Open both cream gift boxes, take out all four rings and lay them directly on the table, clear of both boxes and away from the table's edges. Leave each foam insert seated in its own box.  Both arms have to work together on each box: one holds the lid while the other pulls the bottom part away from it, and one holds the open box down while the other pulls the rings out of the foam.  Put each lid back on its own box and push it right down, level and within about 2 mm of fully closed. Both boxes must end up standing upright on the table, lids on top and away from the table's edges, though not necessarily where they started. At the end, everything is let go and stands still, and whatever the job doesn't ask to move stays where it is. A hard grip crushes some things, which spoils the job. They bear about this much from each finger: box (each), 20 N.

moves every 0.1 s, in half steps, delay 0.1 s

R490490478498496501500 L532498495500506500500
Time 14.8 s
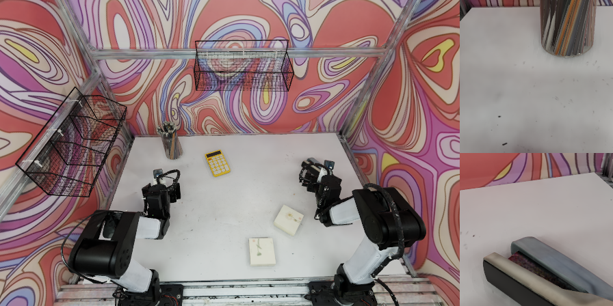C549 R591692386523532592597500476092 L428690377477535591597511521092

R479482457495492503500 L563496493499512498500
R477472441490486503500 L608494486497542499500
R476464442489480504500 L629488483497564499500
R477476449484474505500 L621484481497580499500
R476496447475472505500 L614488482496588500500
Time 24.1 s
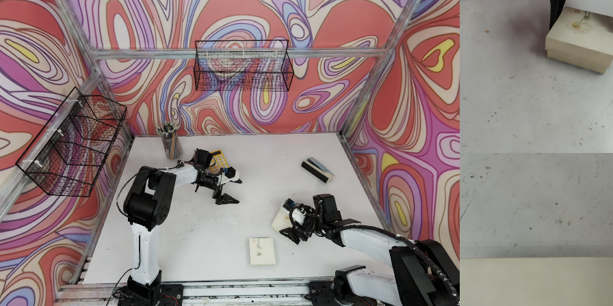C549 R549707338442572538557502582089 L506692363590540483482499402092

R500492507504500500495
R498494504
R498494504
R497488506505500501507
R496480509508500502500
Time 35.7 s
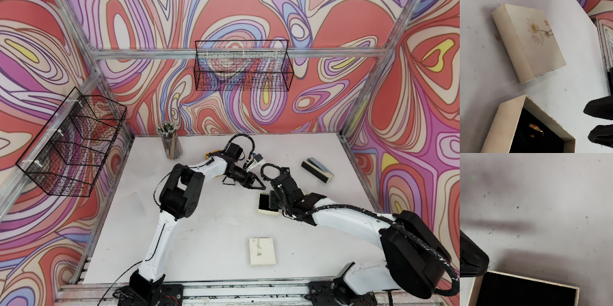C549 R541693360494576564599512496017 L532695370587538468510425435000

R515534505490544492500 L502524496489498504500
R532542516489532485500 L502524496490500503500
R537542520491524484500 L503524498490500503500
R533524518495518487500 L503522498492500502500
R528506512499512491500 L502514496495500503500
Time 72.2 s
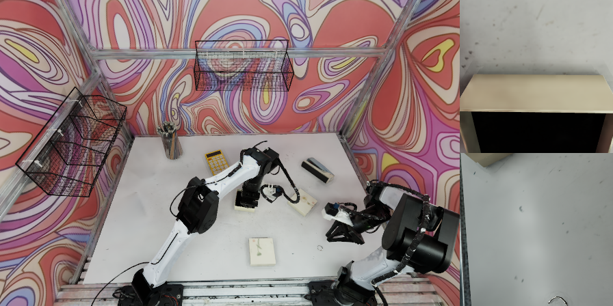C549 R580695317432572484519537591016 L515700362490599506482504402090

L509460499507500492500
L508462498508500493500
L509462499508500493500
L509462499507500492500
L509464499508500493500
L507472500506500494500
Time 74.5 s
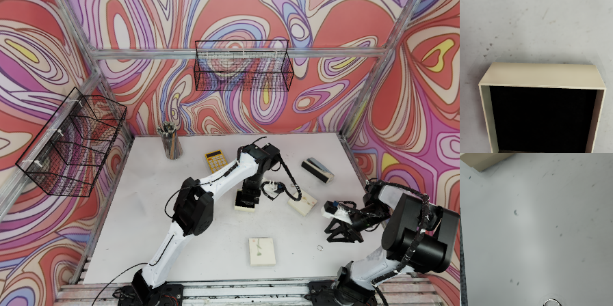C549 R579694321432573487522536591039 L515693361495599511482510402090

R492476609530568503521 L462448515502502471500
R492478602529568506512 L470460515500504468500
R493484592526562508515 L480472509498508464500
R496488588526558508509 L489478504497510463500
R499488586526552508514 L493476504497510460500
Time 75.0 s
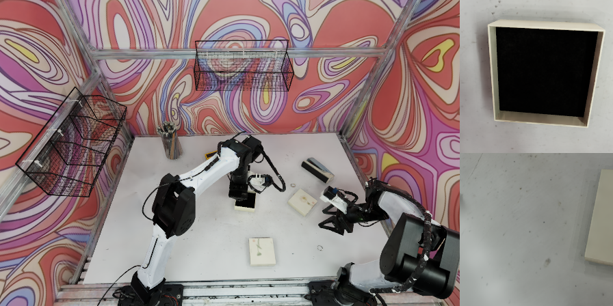C549 R578692335436574522554523581071 L506688363507599508486509401090

R499484586527548507509 L497472506498510457500
R503482589527544507514 L497472506498510457500
R503482589527542507509 L499472505497510455500
R504480595526538505505 L498472504497510455500
R506480598525536504500 L498474501496512454500
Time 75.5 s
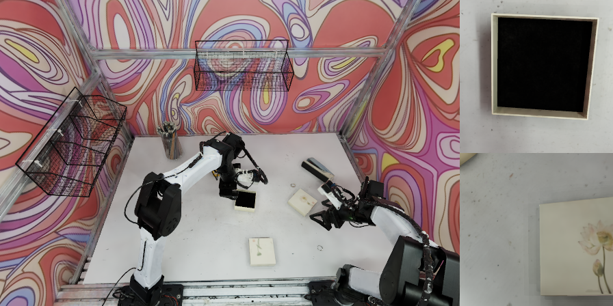C549 R576693344444570544573518566090 L501688364526596503488506401090

R506488598523528500500 L498474501497512451500
R508498593519522501500 L497474499497512446500
R501520578510512501500 L491476501494512439500
R498534564503502501500 L487474501493514428500
R495534554504498500500 L481478504492514419500
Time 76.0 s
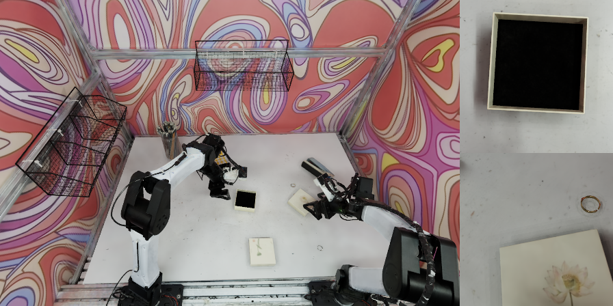C549 R575697355447568551580519557090 L496689365550587495489500401090

R494528552506498499500 L479480503492516414500
R495516551508498498500 L475488501493516413500
R494514550506498499500 L472500500492516414500
R498514536 L471514494492514431500
R500514523 L471512489495512447500
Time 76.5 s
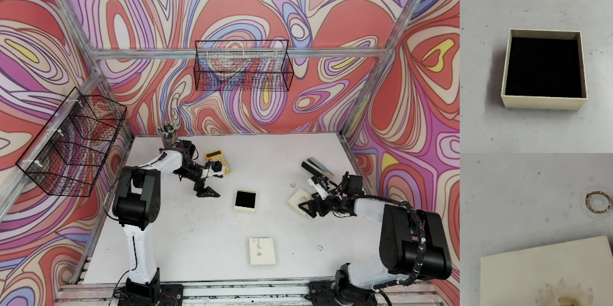C549 R573703359445569547578522559090 L486691368581557488487498401090

R499512514 L489492485499510463500
R500510512 L502478487502508476500
R500510512 L508476490503506482500
R500510512 L507480492501504486500
R499510510 L507486492497502488500
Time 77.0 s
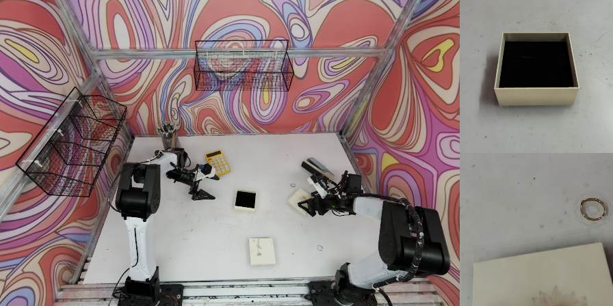C549 R573704360445569548578521559090 L482693368588546484482500402090

R499508510 L507486492497500488500
R503494512 L504490495497500490500
R504488514509500499500 L502496496497500495500
R504488514509500499500
R503488512507498500500
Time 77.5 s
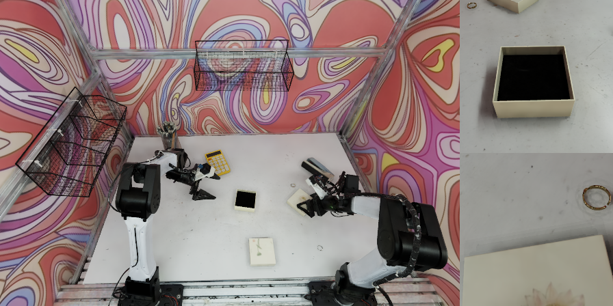C549 R572706360446571546579523557091 L483691367590541484482501402090

R502490508
R501492506
R499492505
R497494502
R498496501
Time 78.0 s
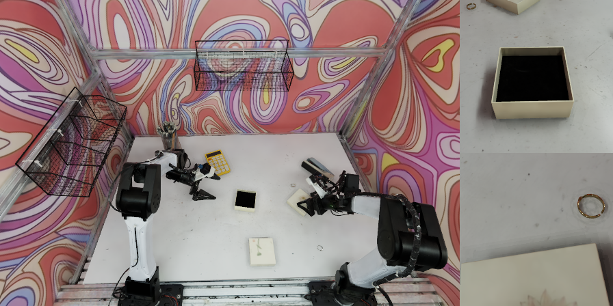C549 R573705361446570547579522558091 L483691367590541483482500402090

hold
hold
hold
hold
hold
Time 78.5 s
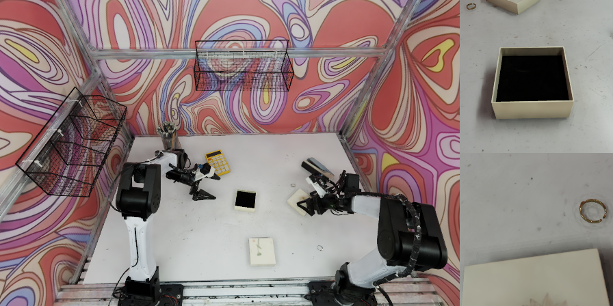C549 R572705362445569547578522559091 L483691367590541483482500402090

hold
R490504499505496493500
R481508499509488488500
R477510497509488488500
R477512493506490490500
R485520490499494494500
R491528489494496494500
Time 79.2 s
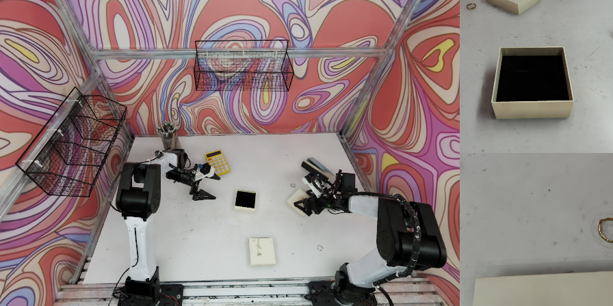C549 R569704362443568547574517565091 L483691367590541483482500402090

R494532490493498495500
R494536490490498494500
R495528491491500496500
R496522493493500495500
R500516496503502489500
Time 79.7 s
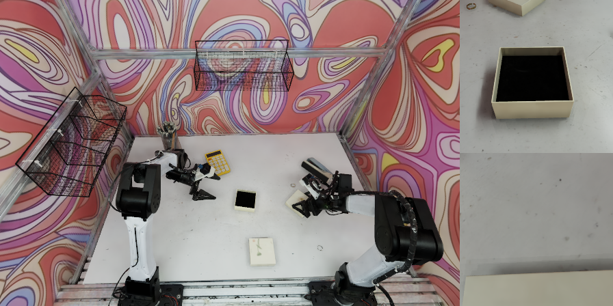C549 R567707361442569543573519566091 L483691367590541483482500402090

R501516497511502482500
R502516496516504477500
R505512497520504475500
R508504502519506477500
R511500507517506481500
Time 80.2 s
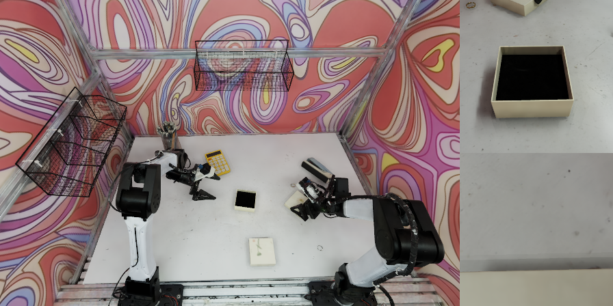C549 R566710360447571547573510568091 L483691367590541483482500402090

R510502506511506487500
R508504502506504490500
R506504499504504491495
R505504497502504492495
R505504497501502495494
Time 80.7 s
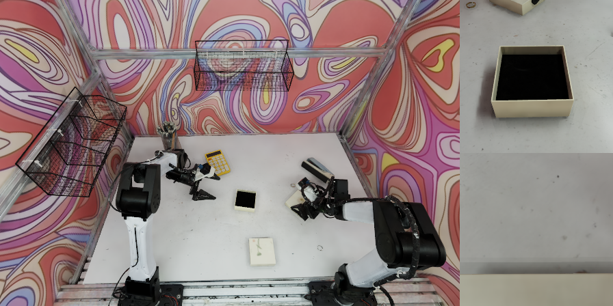C549 R567709361452571551574502567088 L483691367590541483482500402090

R503504498
R503504498
R503504498
R503496501502502499507
R502490503503502498500
R502490503
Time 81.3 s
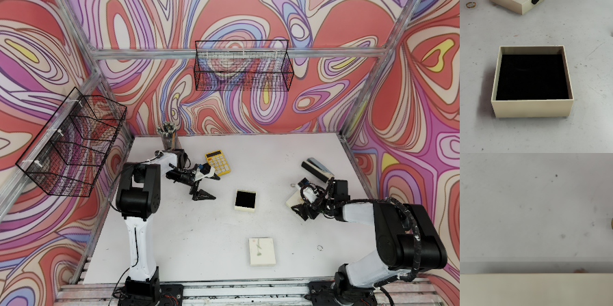C549 R567709361453571553575500567087 L483691367590541483482500402090

R499492503
R496494500
R496494500
R495494499
R493494500
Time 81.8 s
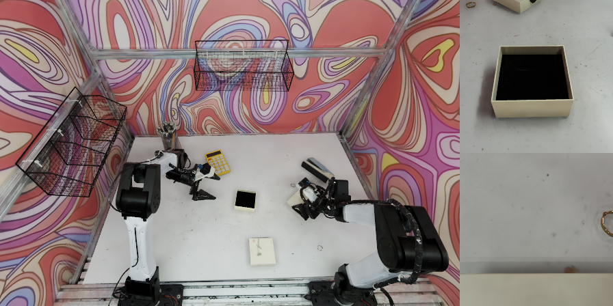C549 R568709362455571554575498566087 L483691367590541483482500402090

R495496499
R495496499
R495498499
R495498499
R495498499
R497498499
hold
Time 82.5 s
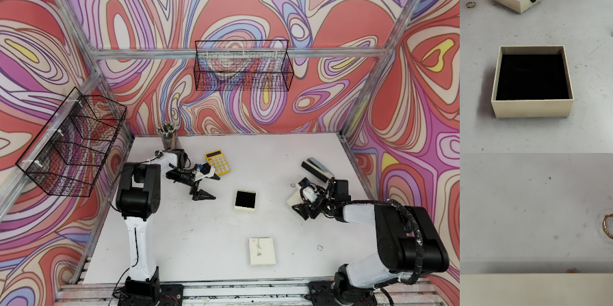C549 R568708362455571554575498566087 L483691367590541483482500402090

hold
hold
hold
hold
R502474508509500499500
R502450515518500499500
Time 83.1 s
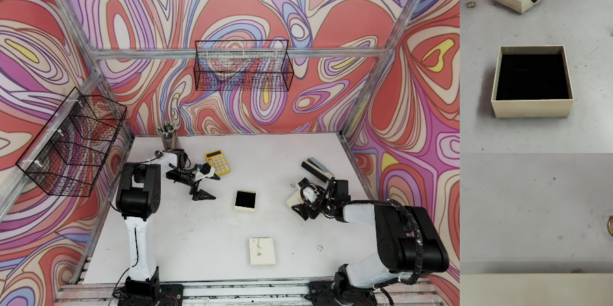C549 R567708361454571553575499566087 L483691367590541483482500402090

R502428520529500497500
R501418522534500499500
R458442511521494497500
R416464503511486496500
R370488495498466489500
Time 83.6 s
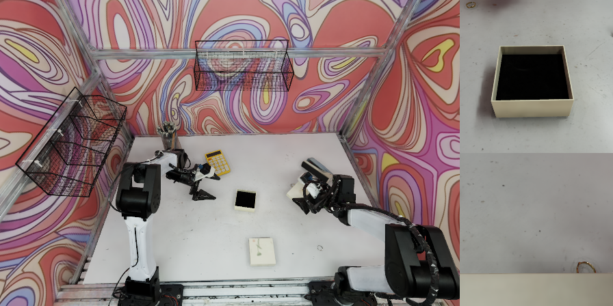C549 R563695364452562562572487568087 L483691367590541483482500402090

R359492501494456482500
R355496513491446477500
R354510511488436472500
R355524506487440470500
R356530499488446472500
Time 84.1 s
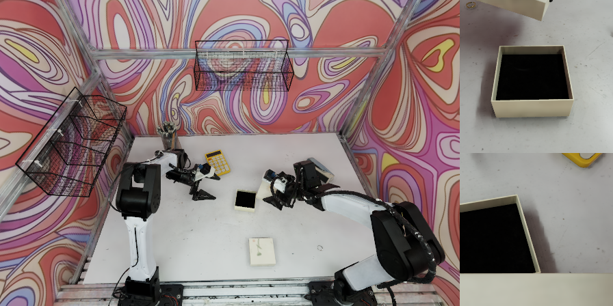C549 R530690365437567539540485591087 L483691367590541483482500402090

R375536480490458478500
R398540472490470483500
R441552474491484484500
R466558485491492484500
R501554506492502486500
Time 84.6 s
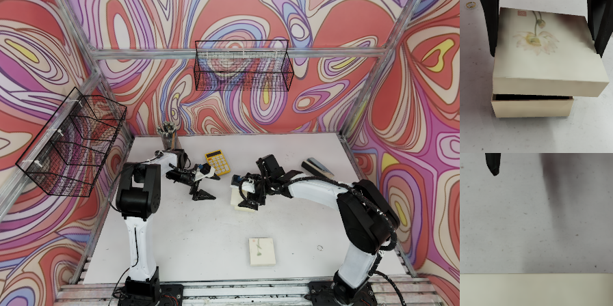C549 R505694360434574517512488599087 L483691367590541483482500402090

R522546522493510488500
R525532523497510490500
R518522519500508493500
R514522515500506493500
R510520513500504493500
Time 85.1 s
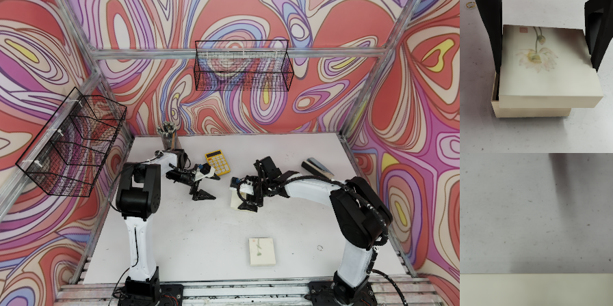C549 R505698361437576515512491599087 L483691367590541483482500402090

R510520513500504493500
R510522513500504493500
R509518511501504495500
R505510509
R501502506
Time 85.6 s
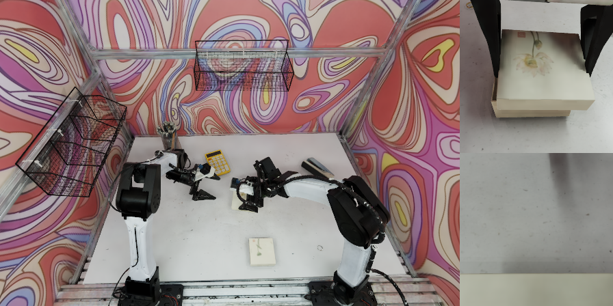C549 R507701361439578515514491599087 L483691367590541483482500402090

R500500504
hold
hold
hold
hold
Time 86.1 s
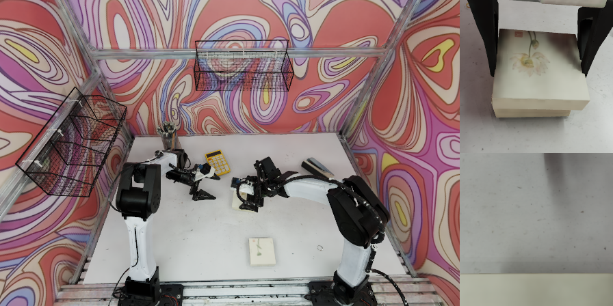C549 R507701362439578517514490598087 L483691367590541483482500402090

hold
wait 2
R508500502497502499500
R517498506497504499500
R524498509497506499500
R526498508496506500500
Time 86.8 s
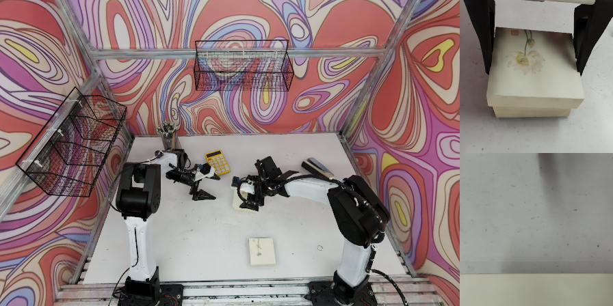C549 R508701364439578518516490598087 L483691367590541483482500402090

R518502503496504500500
R512506497495502499500
R508512493492500502500
R507516492490500506500
R507522492486500513500
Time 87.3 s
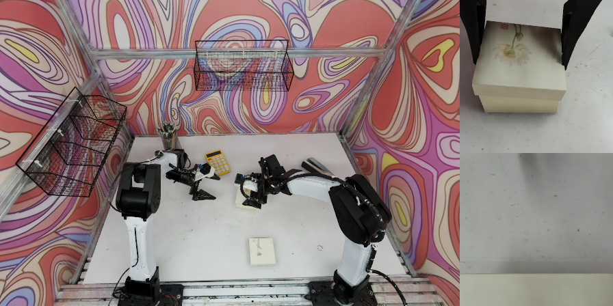C549 R511701366440578520519490598087 L483691367590541483482500402090

R506524490485498518500
R502522487486498520500
R497518488487496521500
R495522484488496516500
R493528481489496509500
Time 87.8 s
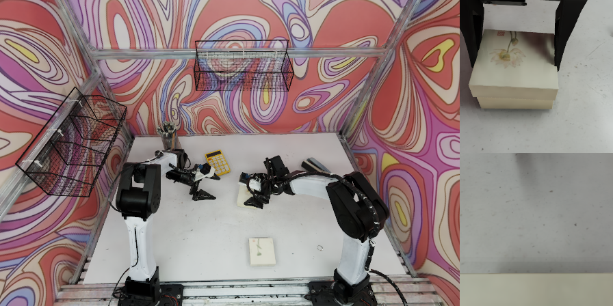C549 R513703367434573517520495598087 L483691367590541483482500402090

R491534477490496503500
R490534476491496501500
R496538477490498499500
R497540474489498497500
R500540472490498494500
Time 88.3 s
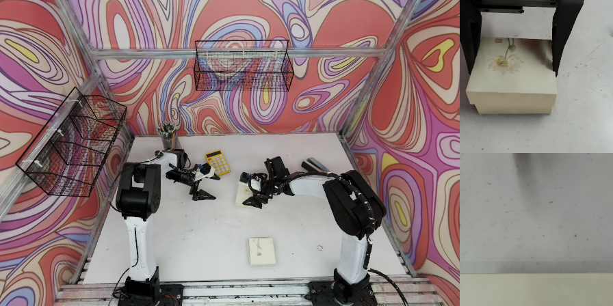C549 R511704368429568516519497598087 L483691367590541483482500402090

R503540473489498493500
R503532470488498491500
R502524468488500491500
R502518468488500491500
R502514468488500491500
R503514470488500491500
R502514468488500491500
R502514468488500491500
R503514470488500491500
R503514470488498491500
R502514468488498491500
R504514472489500493500
R505512476490500494500
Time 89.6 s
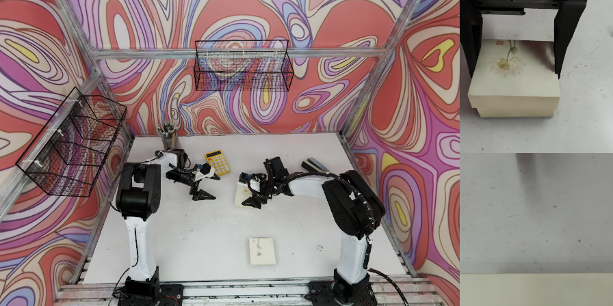C549 R510704367429568515518497598086 L483691367590541483482500402090

R509512483493500495500
R510512489494500497500
R504502500
R502498503
R502498503
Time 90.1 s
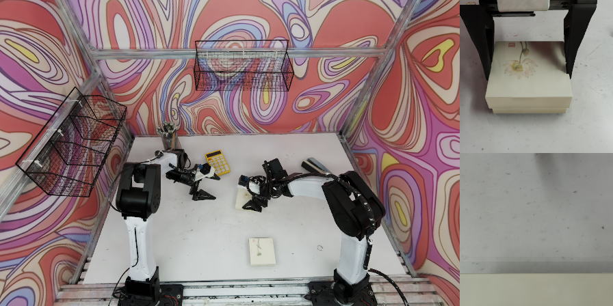C549 R511706364431571511518502598087 L483691367590541483482500402090

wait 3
R498498501501500502514 L507496464
R498498501501500502505 L513492427499504498500
R498488504504500502500 L523482377502508499500
R492470514510500506500 L533460362512512497500
R488446519517500509500 L538462355516514495500
R487426521520500511500 L535478361516512495500
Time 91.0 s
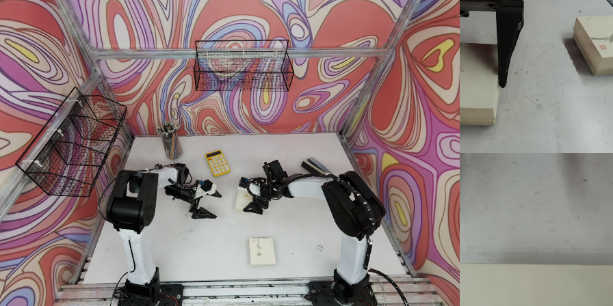C549 R512707362432572510517503598091 L485692345588541477478493403090

R486412524524500514500 L528492401513508495500
R487408526525500515500 L522494434511502496500
R496428489519500512500 L517488481513500495500
R505446453512500509500 L511484503513498495500
R517456402503498512500 L510484513511498496500
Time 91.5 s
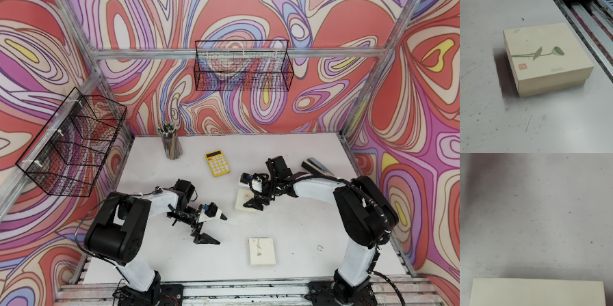C549 R512698361429569515517497598091 L489693324587541473473495404090

R521454377497498515500 L508484509510500497500
R521454361493496520500 L506484506507500496500
R517456355491496524500 L505484504507500496500
R517466355488496523500 L505486504507500496500
R516474356487496521500 L504490502
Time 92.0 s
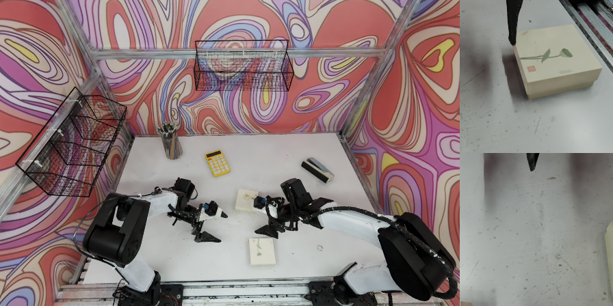C549 R520695332426566509515503599091 L490692326588541475474498404090

R508494398484498512500 L502494499
R498512437478500501500
R489526477477502493500
R488530491479502492500
R487524501485502495500
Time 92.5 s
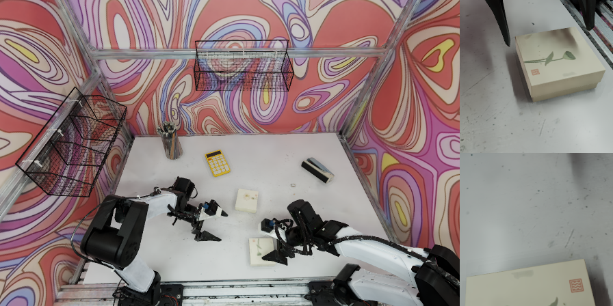C549 R523698313425567499512515598091 L490691326588541476474500403090

R483516507490502494500
R483500510
R480488517
R480478521507502508500
R480476521507502508500
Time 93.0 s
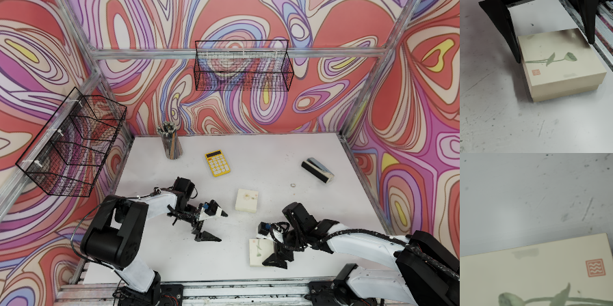C549 R524704311430571492513524596091 L490691326588540476474500403090

R480476521507502508500
R480476521507502508500
R482480520507502508500
R487486514506500506500
R492494507
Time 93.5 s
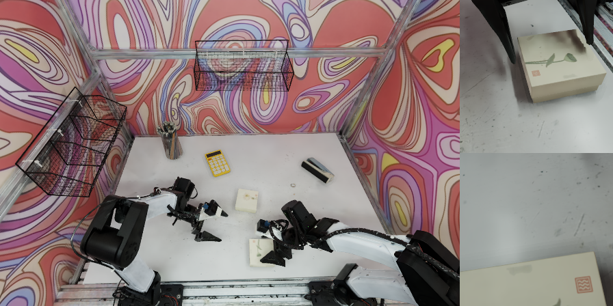C549 R522702313428569494513522597091 L490691326588540476474500404090

R497496502
hold
hold
hold
R497502488507490500500
R498506476514480501500
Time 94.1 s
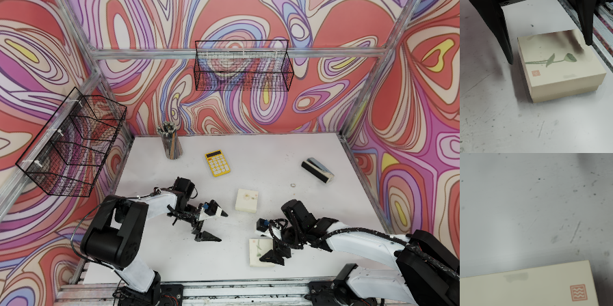C549 R522701313428569495513521597091 L490691326588540476474500404090

R497506471513478499500
R500508472511482498500
R503516477504488495500
R505522481499492494500
R507528484495496491500
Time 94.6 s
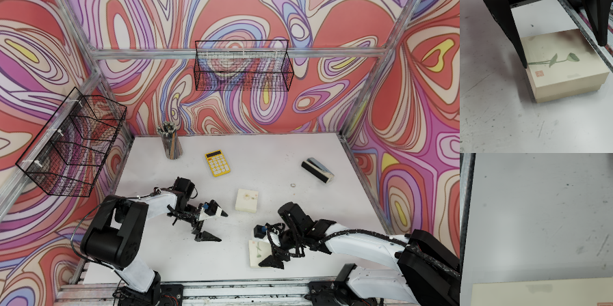C549 R519701309428569491503516599091 L490691326588540476474500404090

R508532486494496490500
R507526489495496491500
R508518490496498493500
R506512494508498498500
R507510496518500499500
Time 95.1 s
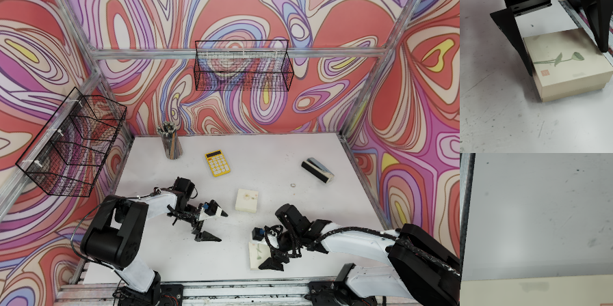C549 R519705308430571488502519598091 L490691326588540476474500404090

R507512496528500500500
R511512498532502500500
R509510504525504499500
R508508507521504500500
R508508509512504497500
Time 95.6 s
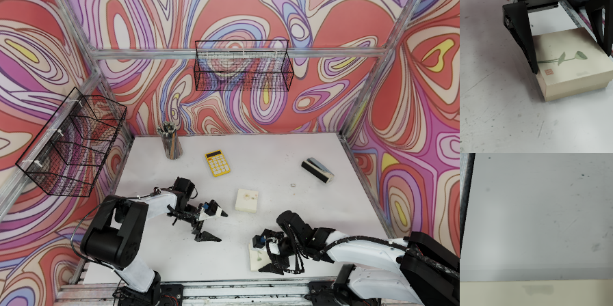C549 R519705307430571497500505600091 L490691326588540476474499404090

R509510504508504498500
R510510501503504498495
R512510500503502498495
R509508499501502497494
R507506500
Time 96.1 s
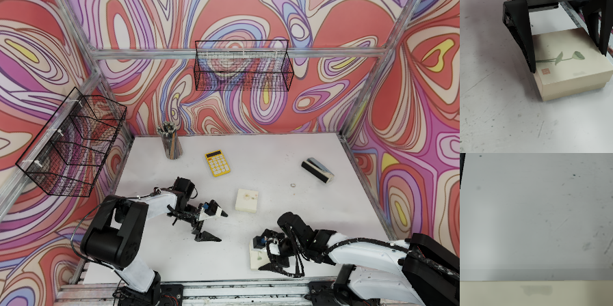C549 R519705308429571500501501600087 L490691326588540476474499404090

R506506499
R506506499
R503498501503500501507
R501492502504500502500
R500492500
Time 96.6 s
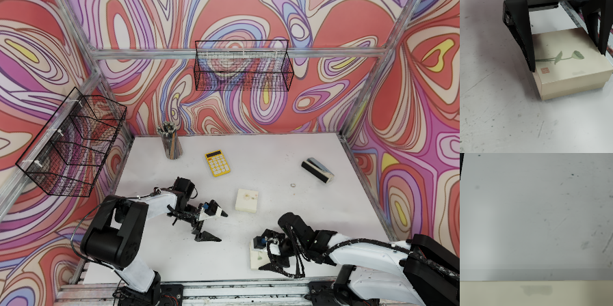C549 R520705308429571501501500600086 L490691326588540476474499404091

R498494501
R497494499
R497496499
R497496499
R497494499
R496494498
R496494498
R496494498
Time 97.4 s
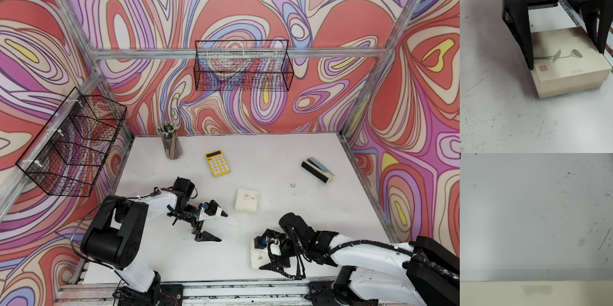C549 R520705308429571503502499600086 L490691326588540476474499404091

R496494500
R495494499
R495494499
R496494500
R497496502
R497496502
R496496500
R497496502
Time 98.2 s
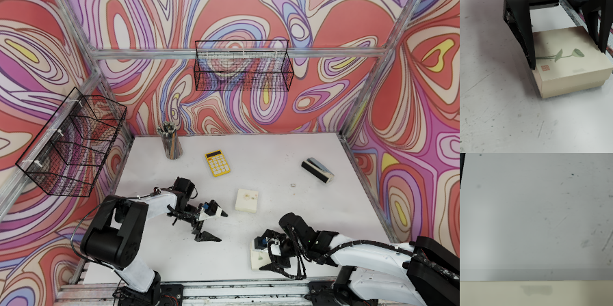C549 R520705308429570502501499600086 L490691326588540476474499404091

R498496504
R499498503
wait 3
R496470514509502511500 L505502501
R491440528518502519500 L510504501
R492430574510500529500 L515508503502494499500
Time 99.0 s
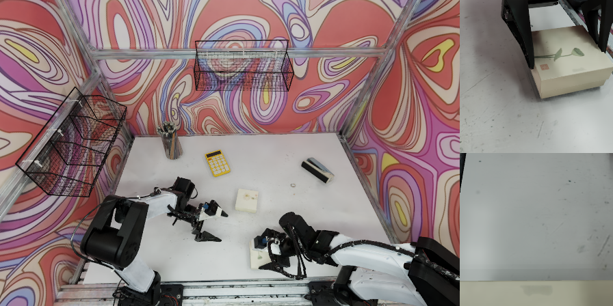C549 R519702309427568503501497600086 L490691326588540475474499404091

R497436613496498533500 L517510506503490498500
R500474607487494526500 L519508509506484499500
R496502565487486521500 L521502520508482498500
R492504510494482517500 L522502526511478498500
R490494494501484513500 L521504532511476498500
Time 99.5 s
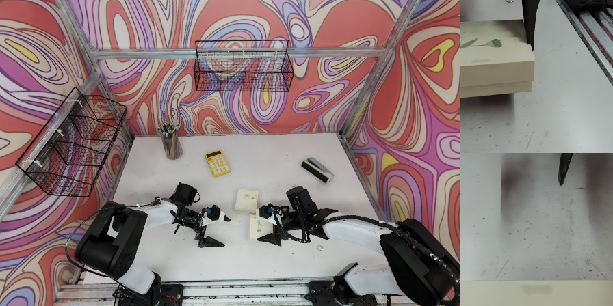C549 R520696329418558505507501600086 L493693322590539479478497402091

R491488496503490510500 L521504532511476498500
R495492499503494505500 L520502535511474498500
R497496499 L521500536513472499500
L523498535515470498500
L525496539515468498500
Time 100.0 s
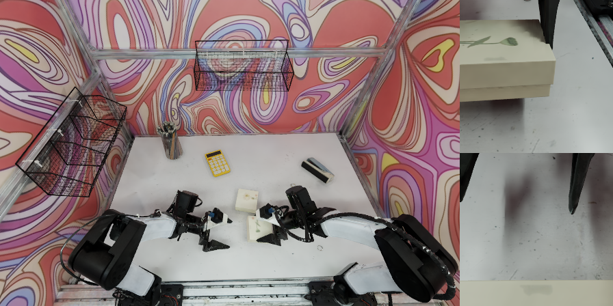C549 R519695328416554501501500600086 L496695322591539488489496401091

L526494540516468495500
L530494543518466494500
L532494544518466494500
L537498543514474496500
L540502544512480497500
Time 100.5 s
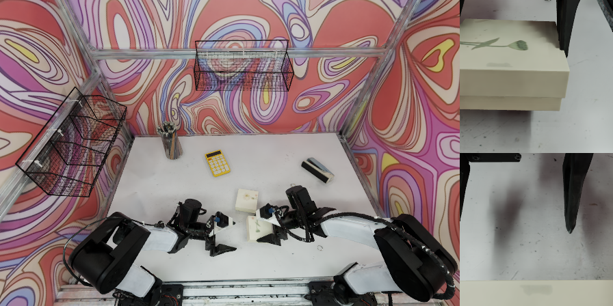C549 R519695328415553501501500600086 L501697321592539500501498400091

L545508541509490499500
L551508540506496499500
L540498541510496497500
L524490537511494496500
L512488532511492496500
